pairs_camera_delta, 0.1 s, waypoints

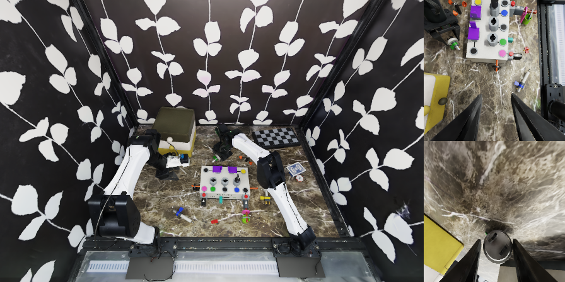R 38 91 1030, -30 49 82, 64 74 -21, 51. L -157 143 773, 49 54 69, 4 77 -63, 50. Camera 886, 1 -63 -77

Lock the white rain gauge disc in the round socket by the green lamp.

R: position x=+0 y=-1 z=+1 rotation rx=+0.7 ry=+0.0 rz=+0.1 grip=-15 | L: position x=+0 y=+0 z=+0 rotation rx=+0.0 ry=-0.3 rz=+0.3 grip=+1
